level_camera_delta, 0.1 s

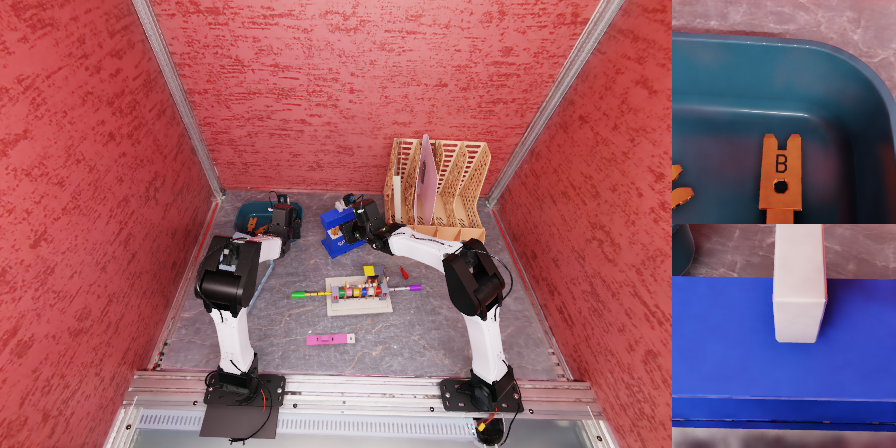R 54 761 612, -39 63 67, 87 1 49, 38. L -157 789 644, -6 58 81, 100 1 7, 35. Camera 872, 2 77 63, 100 -2 0

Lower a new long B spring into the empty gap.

R500500500500500500501 L501495503501500500501
